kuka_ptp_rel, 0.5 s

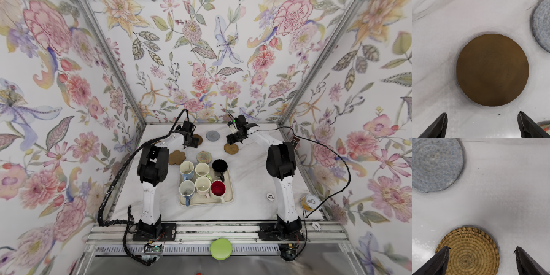R joints 17 134 113 -42 -4 -9, 535 -132 57, 41 19 -89, 45 -89 1, 78. L joints -17 125 95 -30 -2 -4, 513 167 46, 48 -10 -87, -20 -98 0, 78. Camera -62 60 793, 64 0 -77, 0 -100 0

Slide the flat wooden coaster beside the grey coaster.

R: PTP_REL {A1 0.84, A2 5.02, A3 9.07, A4 -5.46, A5 0.08, A6 -0.73}
R: GRIP(78.4)
L: PTP_REL {A1 -0.60, A2 2.92, A3 5.03, A4 -3.59, A5 0.13, A6 -0.10}
